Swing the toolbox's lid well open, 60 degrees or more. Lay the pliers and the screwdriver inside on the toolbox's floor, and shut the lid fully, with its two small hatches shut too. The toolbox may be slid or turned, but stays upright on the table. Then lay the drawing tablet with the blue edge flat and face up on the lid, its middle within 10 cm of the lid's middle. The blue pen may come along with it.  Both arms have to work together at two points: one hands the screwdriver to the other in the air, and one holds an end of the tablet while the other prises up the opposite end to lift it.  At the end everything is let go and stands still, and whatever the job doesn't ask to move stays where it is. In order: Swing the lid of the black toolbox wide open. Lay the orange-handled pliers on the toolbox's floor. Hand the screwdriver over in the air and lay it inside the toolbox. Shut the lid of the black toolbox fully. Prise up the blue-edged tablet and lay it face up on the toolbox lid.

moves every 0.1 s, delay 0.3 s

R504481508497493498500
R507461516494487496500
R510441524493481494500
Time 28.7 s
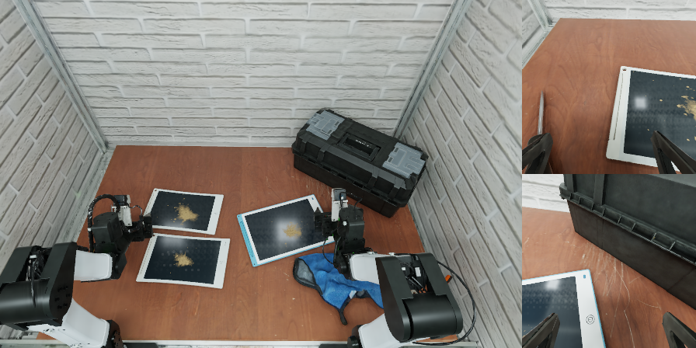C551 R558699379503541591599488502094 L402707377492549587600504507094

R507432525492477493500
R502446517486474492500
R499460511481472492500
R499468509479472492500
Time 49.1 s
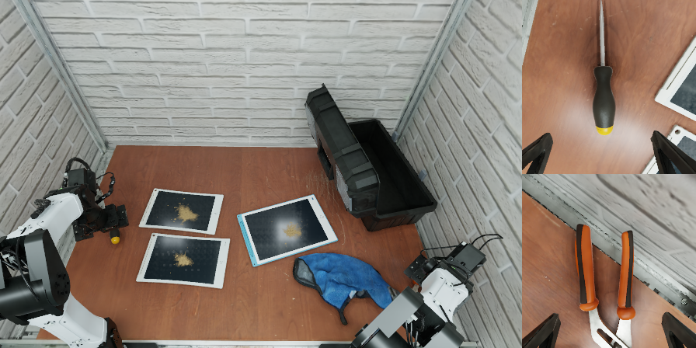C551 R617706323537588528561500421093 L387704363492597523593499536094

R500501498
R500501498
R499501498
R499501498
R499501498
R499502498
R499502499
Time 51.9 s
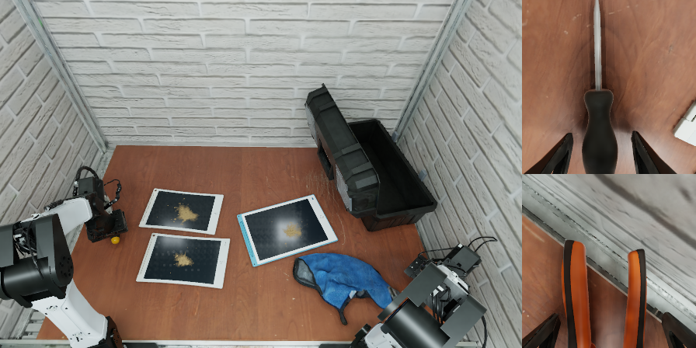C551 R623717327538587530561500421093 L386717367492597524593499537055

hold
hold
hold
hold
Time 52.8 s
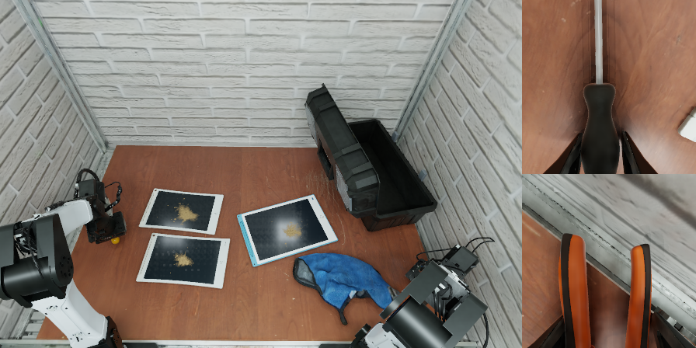C551 R622718327537588529562500421072 L387718366492597523593499538033

R500500499500500500460 L500500500500500500471
R500482501 L500483500
R499464501 L501466500
R498452509500498499490 L507461501503504502490
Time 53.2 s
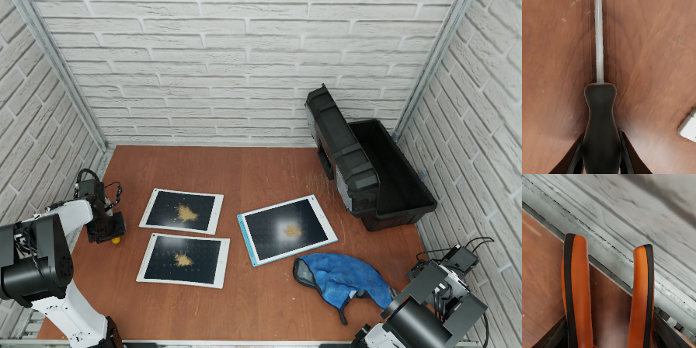C551 R622718327537588529562500421070 L387718366492597523593499538030

R500442519502496496490 L512458504507506504490
R501442526503495493490 L515463504509508505490
R499446528503496493490 L520473504510511506490
R496449527503496493490 L522482501509512506490
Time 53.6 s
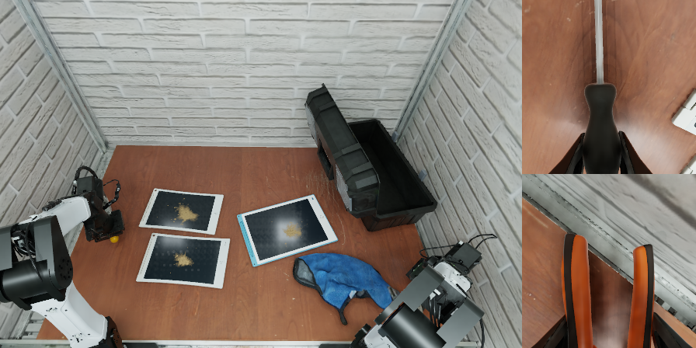C551 R620713327533590527563500422070 L387714366492597522593499538030

R497448528503497493490 L522485503511513507490
R501454522504499493490 L515484508511511507490
R502451524505499492490 L514481512513511508490
R501451525505499492490 L516479513514512508490
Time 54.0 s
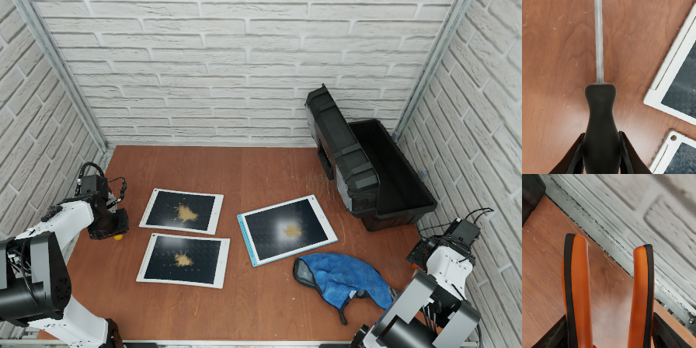C551 R617702335533590529570497428070 L394708364491595529596500529030

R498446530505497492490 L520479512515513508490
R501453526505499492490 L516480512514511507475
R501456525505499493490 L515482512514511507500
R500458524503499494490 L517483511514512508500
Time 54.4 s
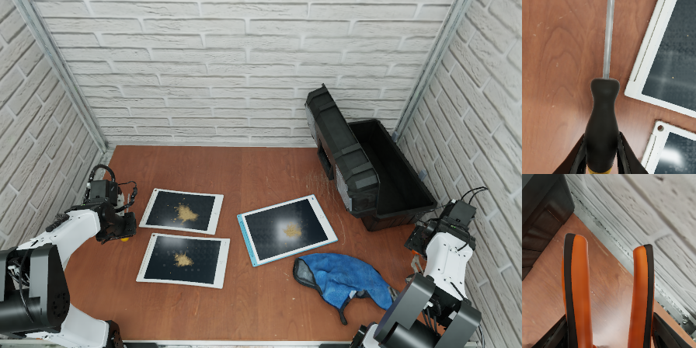C551 R615692342535589531574494433070 L399707364490592537598503519013

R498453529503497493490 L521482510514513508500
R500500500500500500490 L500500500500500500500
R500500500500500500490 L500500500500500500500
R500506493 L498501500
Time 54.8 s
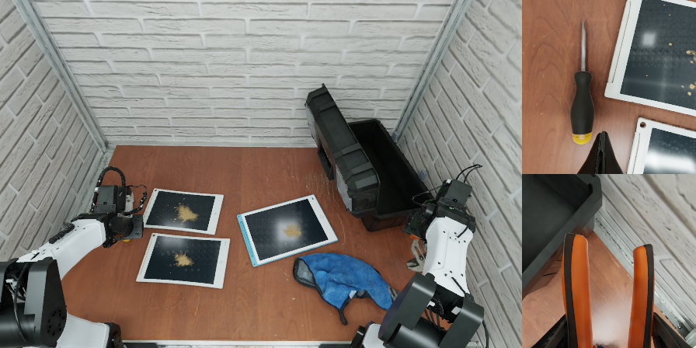C551 R613683350536587533577492437070 L405706365490588546599506509000

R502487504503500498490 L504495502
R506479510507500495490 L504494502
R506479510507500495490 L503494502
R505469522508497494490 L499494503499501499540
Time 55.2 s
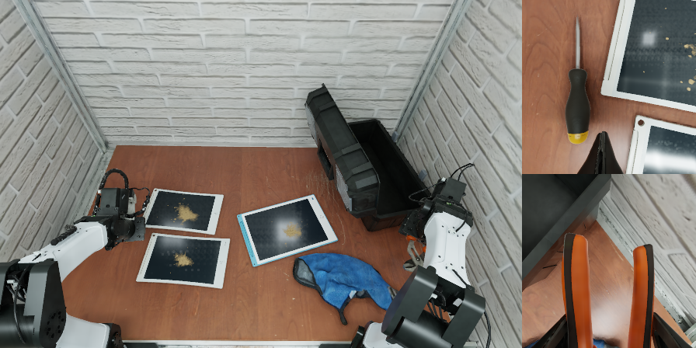C551 R611687348532591528578491438070 L405707364490588546599507508000

R504459534509494492490 L495493503496501498540
R503453543509491490490 L492492504494501497539
R503464533507493492490 L493492504495502497515
R503469528505493492490 L493494502494502497508
R503469527504493492490 L493496500492503496500
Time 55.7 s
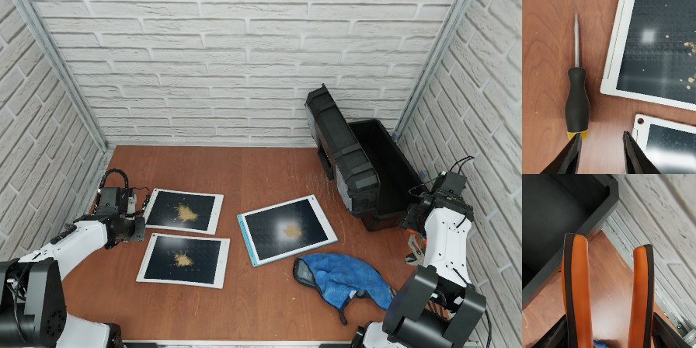C551 R611681354534588533581491441070 L405707364491590544599506508043

R502461535505491491490 L490495502491503496500
R502464530506493492490 L493495501493503497500
R502463530506493492490 L494495499493503496500
R502464529505493492490 L494496498492503496500
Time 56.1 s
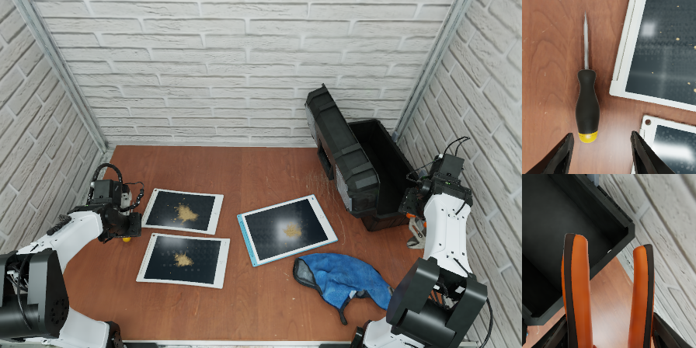C551 R611675363535586538585488449070 L401706365493592538600504509054

R501461536505491491490 L490495500491502495500
R501466528506493492490 L493495501493502496500
R500467529506493492490 L498497499495503497500
R498468532505493493490 L502500498497503498500
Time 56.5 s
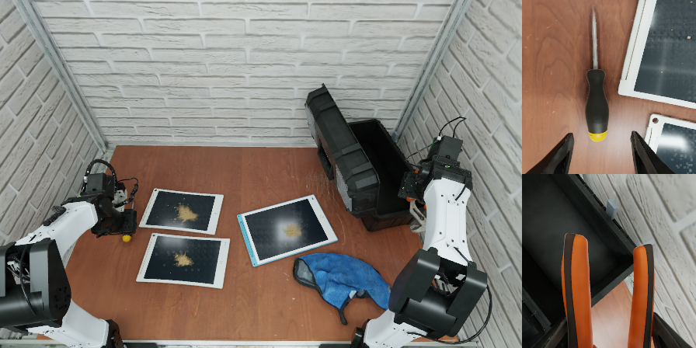C551 R610667372535583544589485456070 L398705366496595531600501509054

R497466540506492493490 L502501500498503499500
R494468545507491494490 L501502502
R490472543506491495490 L501503503
R489475542505491496490 L501502503
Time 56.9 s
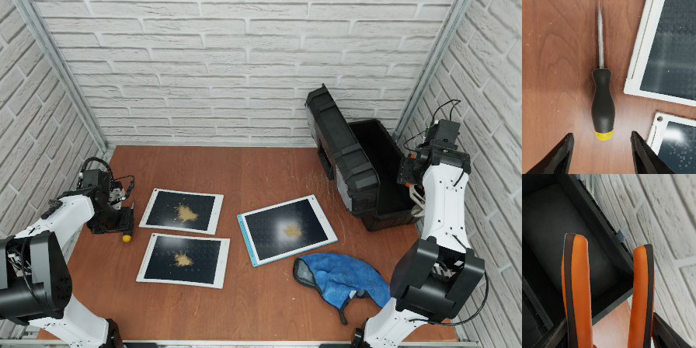C551 R609661381535580548592482464070 L397705365498596526600500509054

R487481543505491498490 L501504505
R485486543505491500490 L501506506
R484490541504492501490 L501509506
R484498540503489503490 L501512506
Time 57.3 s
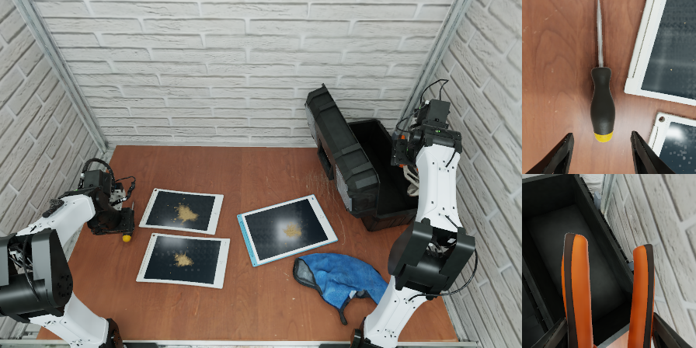C551 R606656395533578553594479473070 L397706365498597525600500509054

R485505539502486504490 L501514506
R489502526502489504490 L501511505
R495510518501487505490 L501511505
R499516512500484507490 L501511506
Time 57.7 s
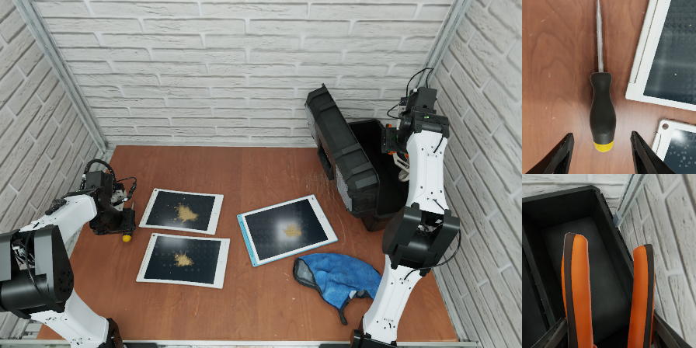C551 R603658408526579556597481482070 L397709367498597525600500509054

R500508510502486505490 L501509505
R506514509502487505490 L502510505
R507519506502486505490 L502510505
R505519506502486506490 L502510505
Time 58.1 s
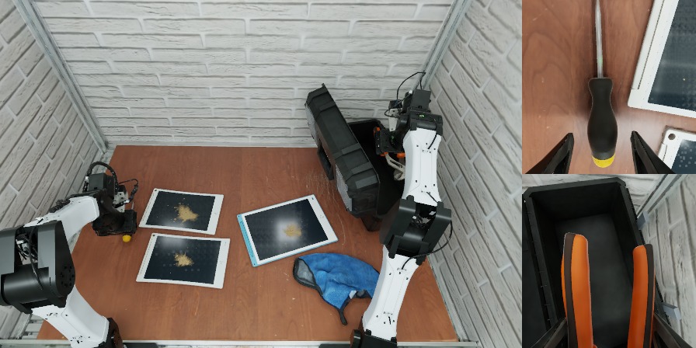C551 R600666414514583554599486496070 L396713368498597525600500509054

R505529507502488505490 L501508503
R505533509503489505490 L501504502
R503533509504490504490 L501502502
R503530511506492503490 L502501501
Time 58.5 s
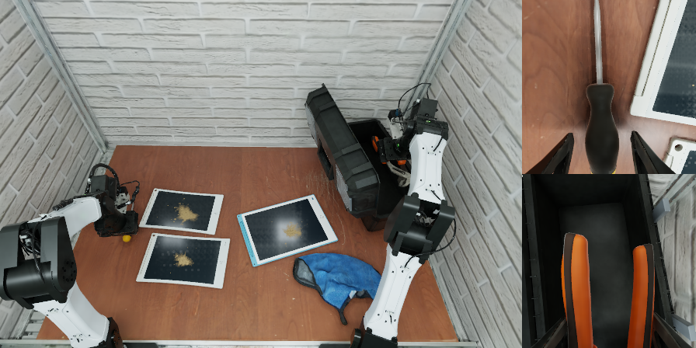C551 R603675413504586551599491507070 L396716368498597525600500509054

R504529513508495502490 L502502501
R504528513509496501490 L502502500
R504515513509497501490 L502501500
R505507515510498501490 L502501500
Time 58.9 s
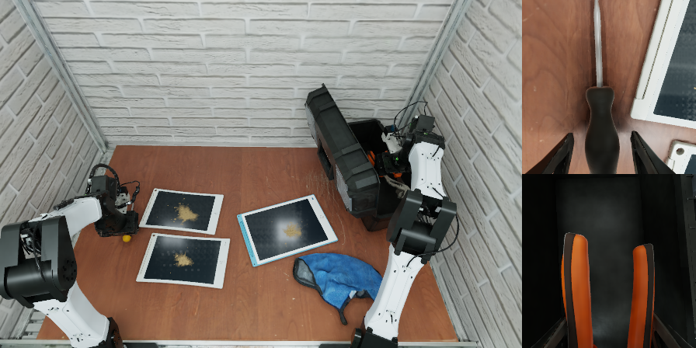C551 R604691412497588547599496515070 L396716369498597526600500509054

R505502516511499500490
R504506513510499501490
R503508509507499501490
R503502510507499501490
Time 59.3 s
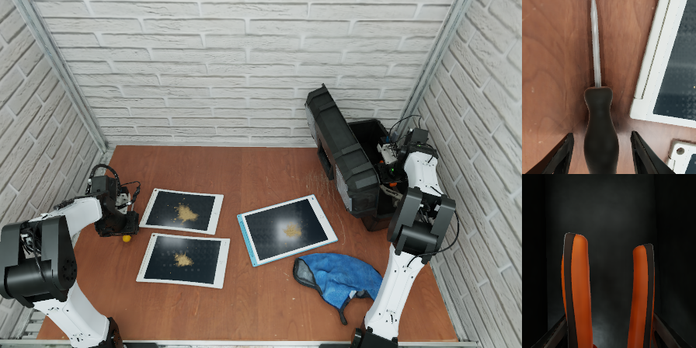C551 R605701412496588547598496517070 L396716369498597526600500507054

R504498512508499501490
R503500510507499501490
R502502508506499502490
R502504507505499502490
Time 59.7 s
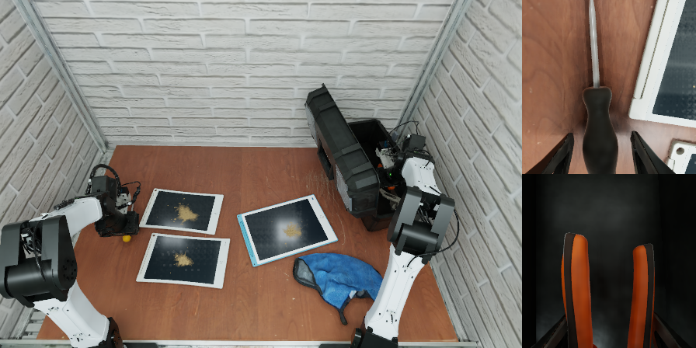C551 R605706412496587548598495517070 L396716369499597526600499507054

R502504507505499502490
R502501507505499502490
R502498507505499502490
R502495507505499502490
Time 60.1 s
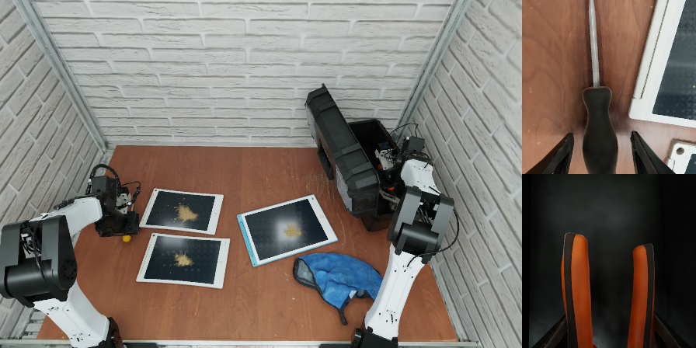C551 R605708413496587549598494517070 L396716369499597526600499507054

R502493507505500502490
R501494507505500502490
R501494507505500502490
R501494506505500502490
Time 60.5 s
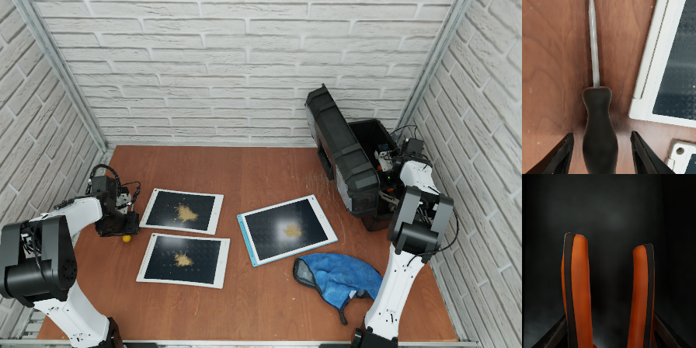C551 R605710413496587549598494518070 L396716369499597526600499507054

R501496504503500502490
R500497502
R499497501
R499498501
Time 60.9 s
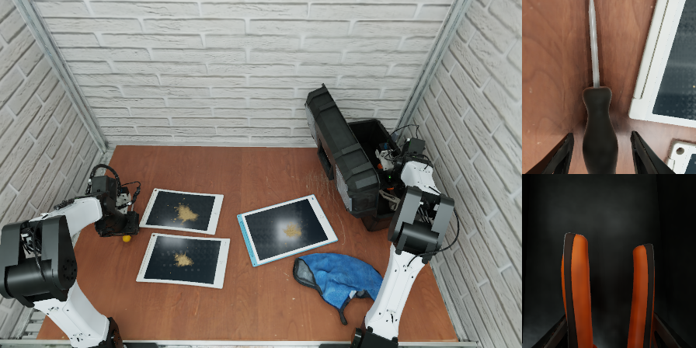C551 R606709414495585552598495518070 L397716369499597526600499507054

R499498501
R500498501
R500498501
R500498501
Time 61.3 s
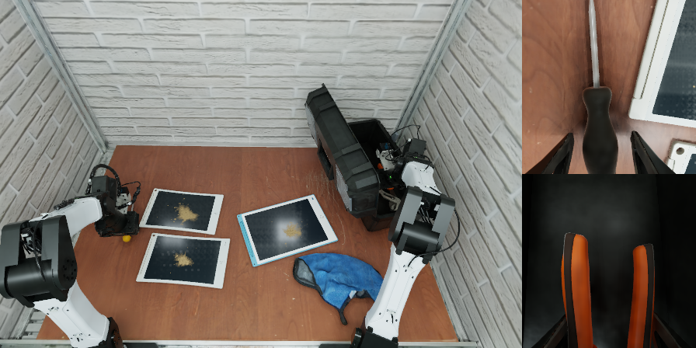C551 R606709414494585553598496518070 L397716369499597526600499507054

R500498501
R500498501
R500498501
R500498501
R500498501
R498506497499500501490 L499502499
R496514493497499502490 L498503499499499499500
R493522490496499503490 L498505498
R491530486494499503490 L498506497
R492528487495499503490 L498505498499499499491
R495521490496499502490 L498504498499499499491
R497513495 L498503498499499499495
R497509497 L498502499
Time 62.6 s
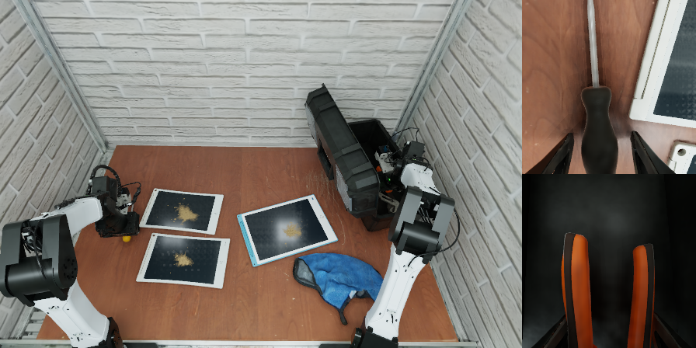C551 R605712413493586551598498518070 L397717369499597525600499507052

R497509497 L498501499
R497509496 L498501499
R497509495 L498501499
R497508496
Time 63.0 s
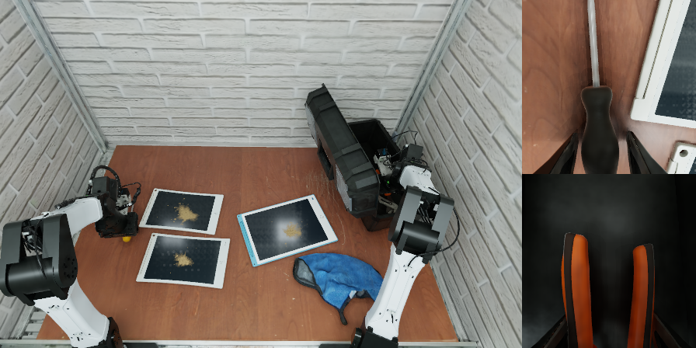C551 R604714412492586550598498518070 L396718368499597524600499507046

R498506497499500501524 L500501500500500500460
R499502499499500500524 L501500500500500500460
R500500500500500500521 L500500500500500500471
R500502496 L500500500500500500471
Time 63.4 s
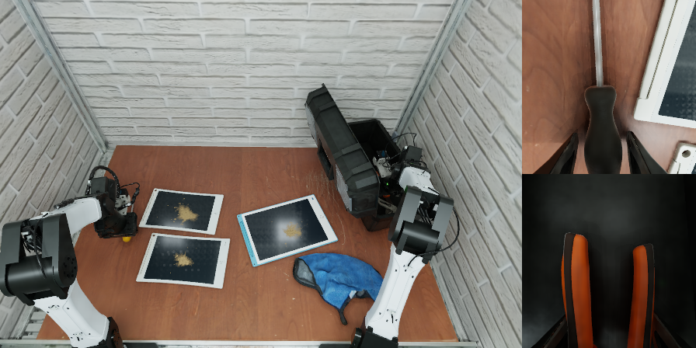C551 R604716411491587549598500518071 L396718368500597524600498508038

R500503495 L500500500500500500471
R499503495
R499494495 L501484500
R500485495 L501467500501501501490
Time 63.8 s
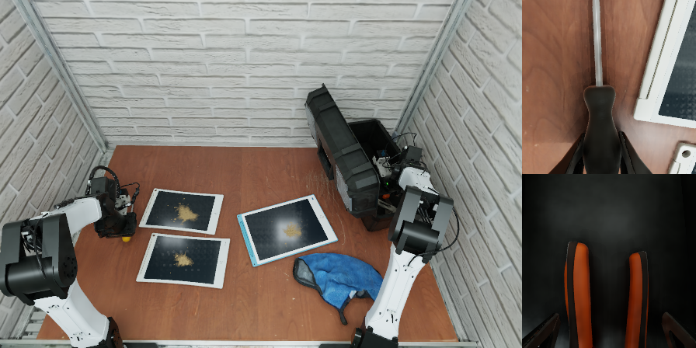C551 R604715412491586551598499519093 L396718368500597524600498508030

R501471493 L509460501504504502490
R502456494 L516454504510508504490
R502446492 L522461504514511505490
R502438489 L527471504515514506490
R503442488 L524483502513513506490
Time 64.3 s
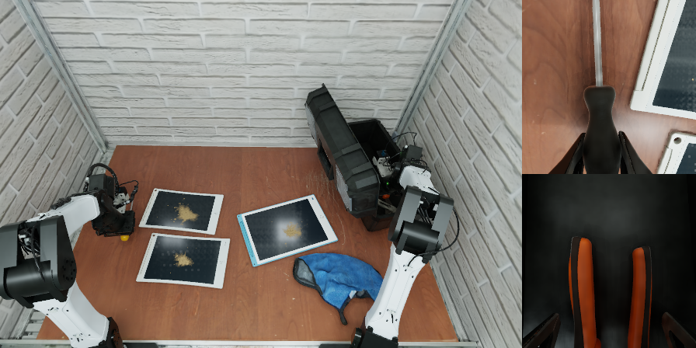C551 R603714411490587548598501519093 L397713368500597523600498507030

R501444485502500499460 L522486506514513506490
R499447483502499499460 L521483510517513507490
R496450482502498500471 L521479512518512507490
R494447483504497500491 L522477514519513507490
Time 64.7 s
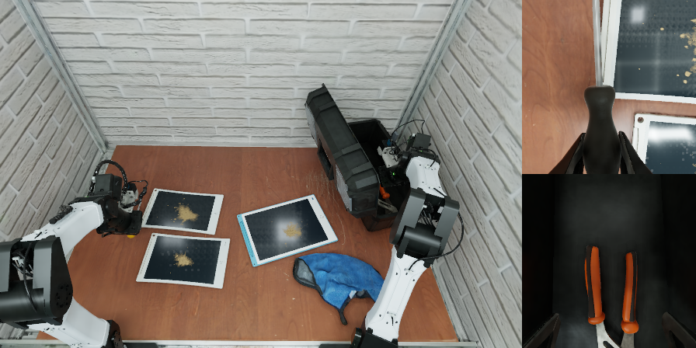C551 R603700409491586549598500519084 L405707366501594533600501494030

R491444484505497499495 L522476515520513507490
R490446484506497499500 L521478514519512507490
R488445484507497499500 L522477513520512507490
R486445484507496499500 L523476515521512507490
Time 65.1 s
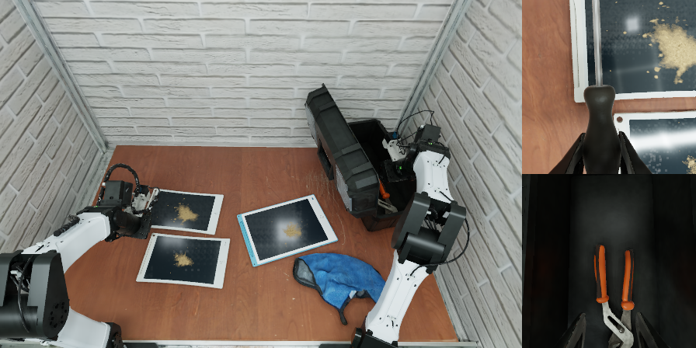C551 R602688405490586550598500520046 L413706366502591542598506482030

R486447484507496500500 L522475515520512506490
R485447485508495500500 L523474515521512506490
R484447484508495500500 L523473515521512506490
R483449484507495499500 L523473514521512506490
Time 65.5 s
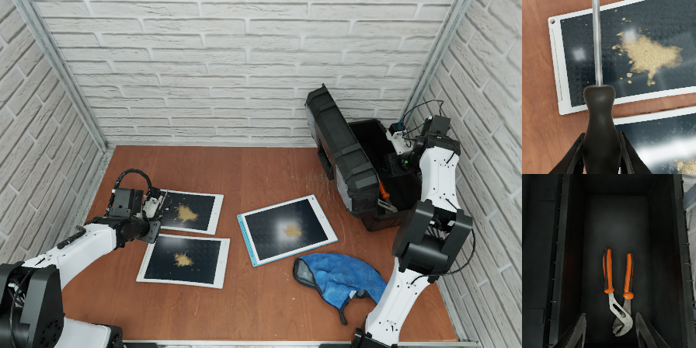C551 R599674402489583555597498522046 L420705366504585552594514470030

R483447483507495499500 L524472514521512506490
R483447483508495499500 L524471515522512505490
R483449482507495500500 L524471514522512505490
R481450481507495500500 L525471514522512504490
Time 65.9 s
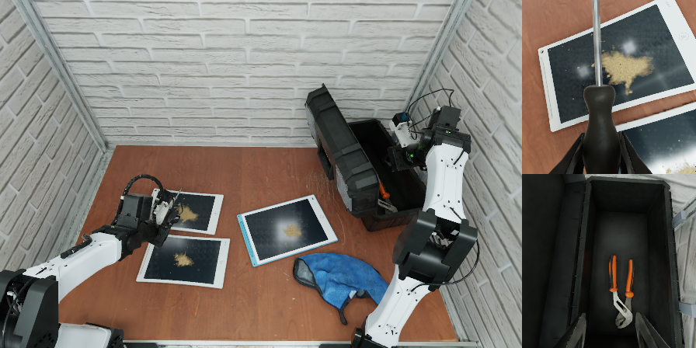C551 R596661398487579560597496526045 L427703366508579561589522459030

R480449481507495500500 L526469514523512504490
R480452481507495500500 L526469513522512504490
R476453480506495500500 L527467513523512504490
R473454479506494500500 L529465513524513504490
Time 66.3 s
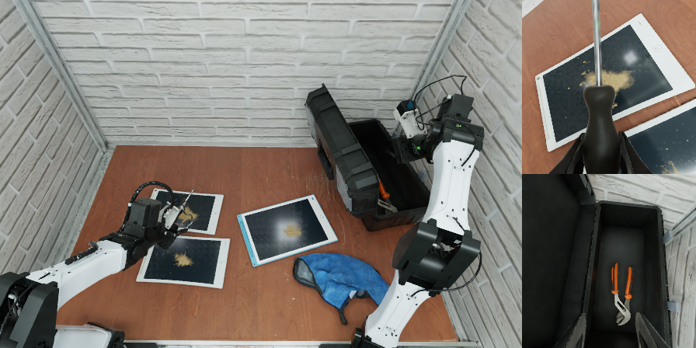C551 R593647395486574565596493528045 L434702367513572568581531451030

R474461480505494500500 L526467513523511503490
R469465478504494499500 L528467512523512503490
R465470475503494499500 L530468512524513503490
R468476478502495499500 L526471511521511502490
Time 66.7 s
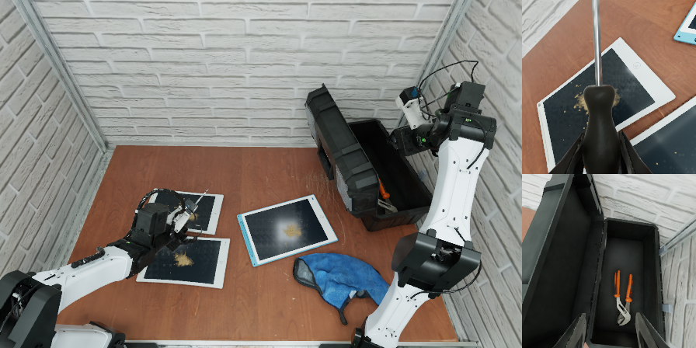C551 R588634392483570570594491532045 L442699368520564574572542445030

R466480477502496498500 L527472510521512502490
R464484478502497498500 L529470509521513502490
R467489480500498498500 L528470508520512502490
R467494481500499497500 L530470507521513502490
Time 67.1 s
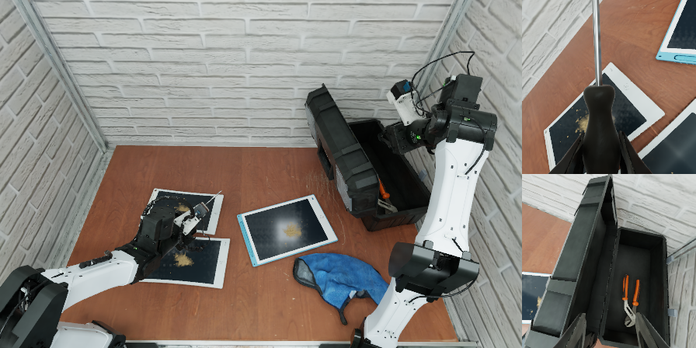C551 R578627387479568571592489538045 L449697369528554579562553442030

R469500482499499497500 L531470506521514501490
R470505483498500497500 L530471505520513501490
R470504485498499497500 L531470504520514501490
R470506486498499497500 L533468504521515501490
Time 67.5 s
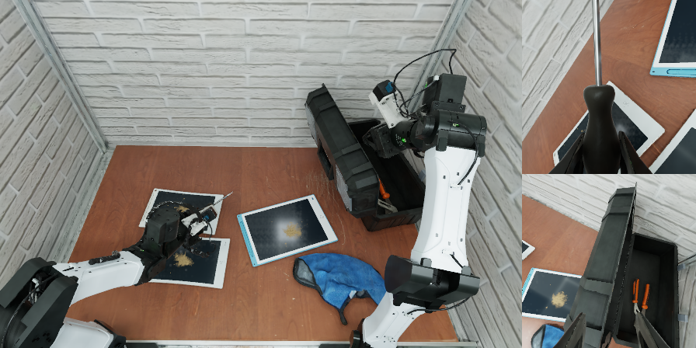C551 R566624381475568569589488544045 L456694370535546582552563442030

R473508488498499497500 L532468504521514500490
R474513487496498498500 L533467504521515500490
R475516487496497498500 L534464504522515500490
R476516488496497498500 L533461505522514499490
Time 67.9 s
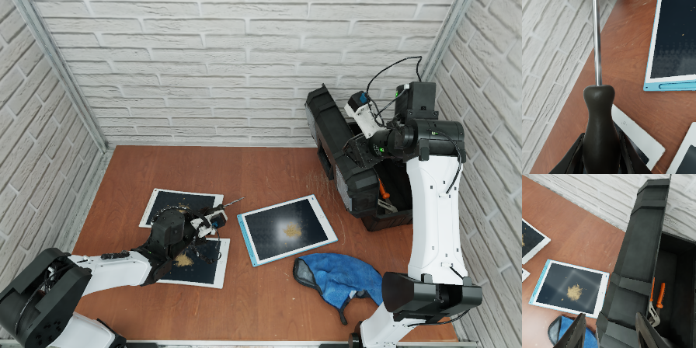C551 R554628375472572563586489550045 L463694371544539581541571443030

R476519488495496498500 L535459505523515498490
R476520488495495499500 L536458505523515498490
R478521488494495499500 L535460504522515498490
R477524488493495500500 L535460503522515499490
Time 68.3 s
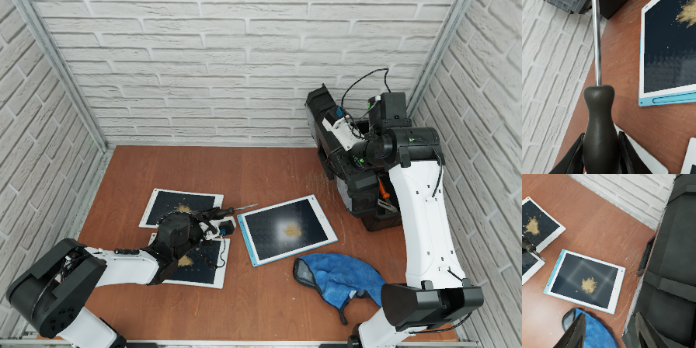C551 R544635370469577555582493557045 L471693371553533578530579446030

R476524488493494500500 L535460502522515499490
R476526488493494500500 L534462501521515499490
R474526487492493501500 L534463500521515499490
R473526488492492501500 L533464500521515499490
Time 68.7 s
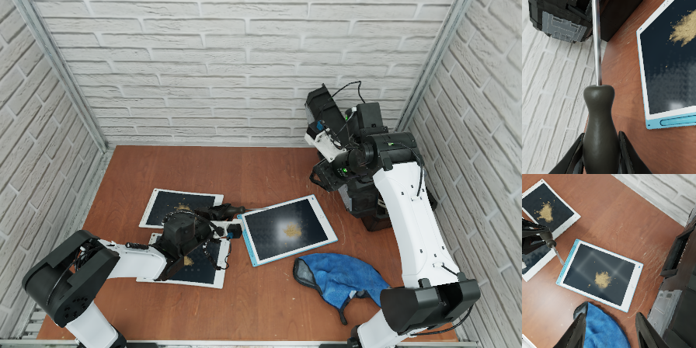C551 R536644367465583544577498564045 L479690372562526574520586453030

R474525489492492502500 L532465499520515499490
R481519493494495502500 L525468499517512498490
R484519495494496501500 L522469498516510497490
R485518496494496501500 L520471498515509497490
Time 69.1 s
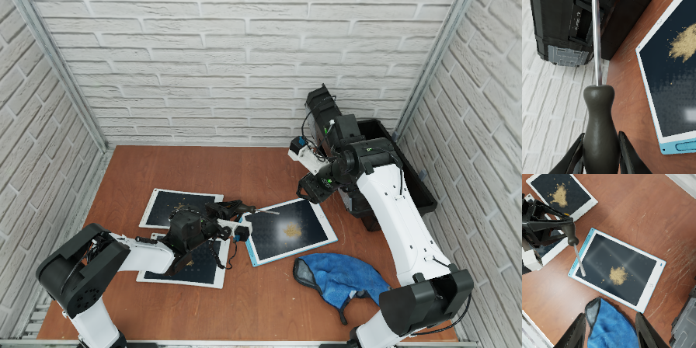C551 R528653362462586533571504570045 L487687373571520567510592462030

R484519496494496501500 L520472498514508497490
R486518496494496501500 L518472498513508497490
R488516496495497501500 L516472498512507497490
R489513497496498501500 L515473499511506496490
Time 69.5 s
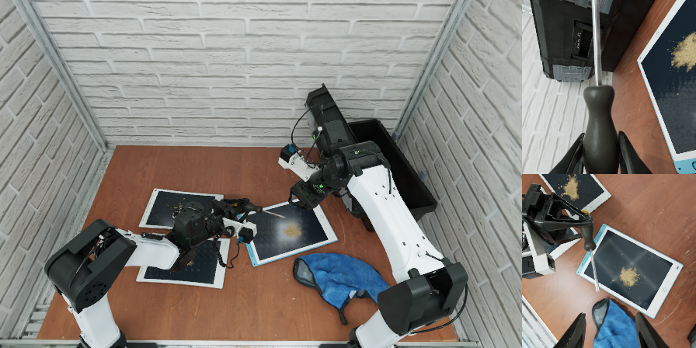C551 R523657360460588527567509573045 L491685373576516562505595469030

R490512497496498500500 L514475499510505496490
R491511497496498500500 L513477498510505496490
R491512497496498500500 L513476498510505496490
R492512497496498500500 L512475499509505496490
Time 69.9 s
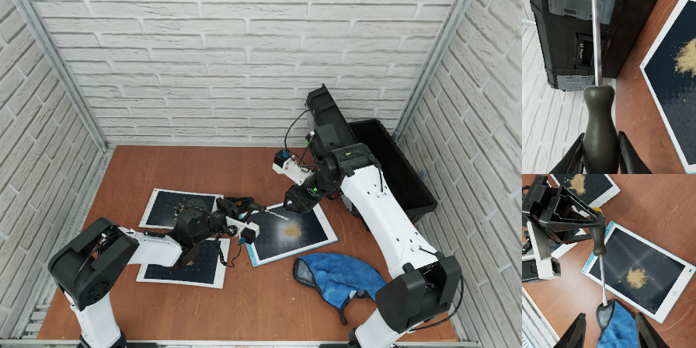C551 R520661359458588522565512575045 L494684374579514559502596473030

R494510497496499500500 L511475499509504496490
R496508498497499500500 L509476499508503495490
R497507498 L508479499507502496490
R497506498 L507480499506502496490
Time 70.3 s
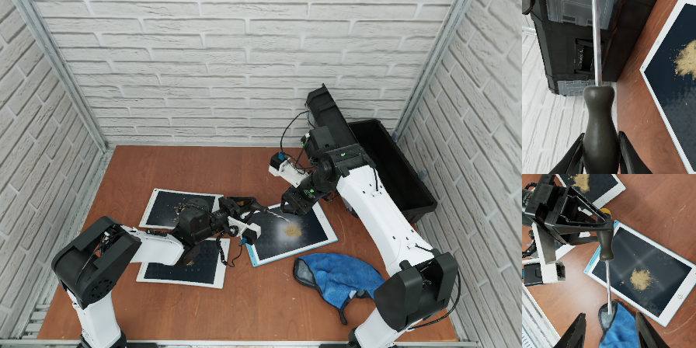C551 R518662358458589520563513576045 L496683374581514557501597476030

R497506498 L507479499506502495490
R497506498 L506481499506501496490
R498506499 L504485499505501496490
R498504499 L501491500503500498490
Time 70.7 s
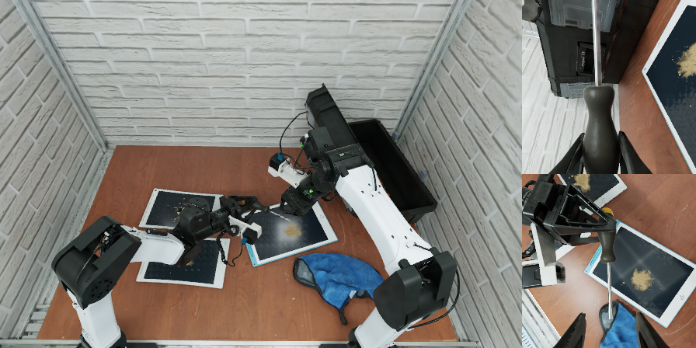C551 R518663358458589519563514576045 L497682373582512556501597477030

L500495501
L499498501
hold
hold
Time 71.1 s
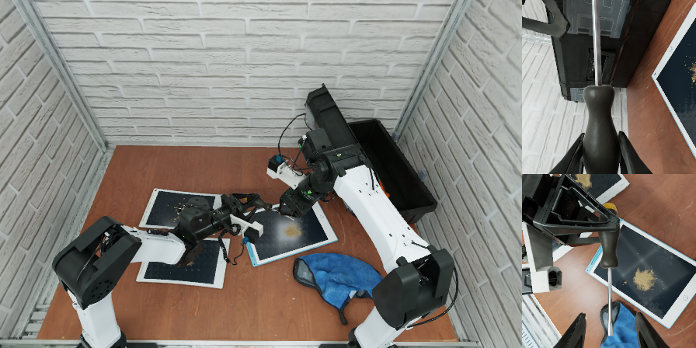C551 R518664358458589517563515576045 L498678373583507555504598482030

hold
R497509502500500500490
R494517504500500500490
R492521505500500500495
R491518507
R493511508
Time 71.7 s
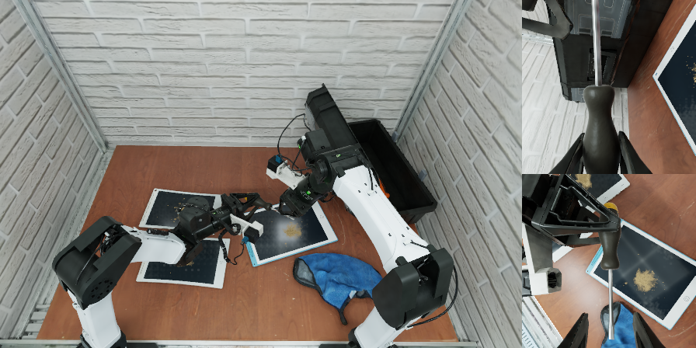C551 R517666358458589517563515576038 L498678373583507555504598482030

R495508507
R496507506
R496508505
R496509505
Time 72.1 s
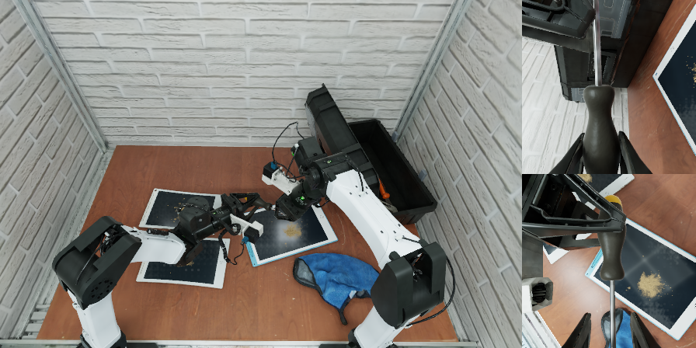C551 R514672358458589515562516576036 L498678373583507555504598482030

R497509505
R497510505
R498507504
R499505503501501499489
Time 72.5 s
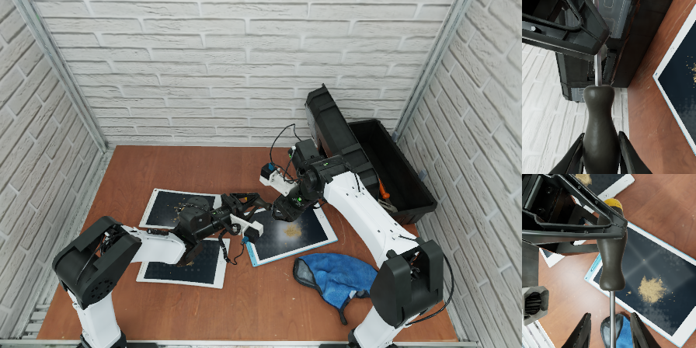C551 R513674359457589516562516577036 L498678373583507555504598482030

R501502503501501499489
R502501503501501499494
R502501502
R502501502
